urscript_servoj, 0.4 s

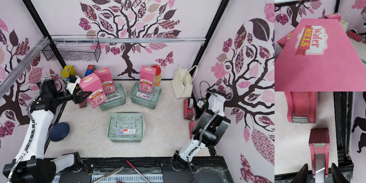R joints -35 101 84 -76 2 -24, 250 -487 128, -7 1 -100, -19 -98 0, 41. L joints 9 69 71 -35 53 28, 331 228 352, 65 -69 -33, -73 -68 -3, 61. Camera -128 -59 891, 64 -1 -77, -1 -100 0
servoj([-0.6119, 1.7710, 1.4619, -1.3251, 0.0381, -0.4217]) # right
rq_move(141) # right
servoj([0.1515, 1.1996, 1.2452, -0.6192, 0.9170, 0.4938]) # left
rq_move(86) # left

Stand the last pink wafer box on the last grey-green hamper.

rq_move(138) # right
servoj([-0.0213, 1.2059, 1.2308, -0.6998, 1.0192, 0.5946]) # left
rq_move(198) # left
